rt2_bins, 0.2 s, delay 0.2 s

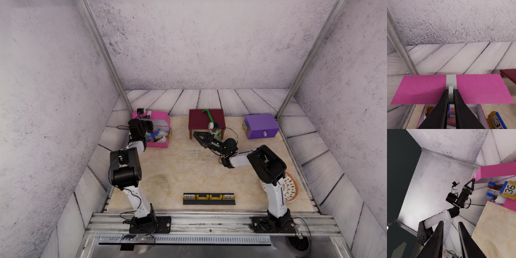R 387 72 244, 34 89 31, 38 17 -91, 25. L 559 376 216, 99 -7 -12, -7 -100 0, 7. Camera -139 71 902, 65 2 -76, 0 -100 -2

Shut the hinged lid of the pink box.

0 128 128 128 128 128 128 186 128 128 128 128 128 128 255
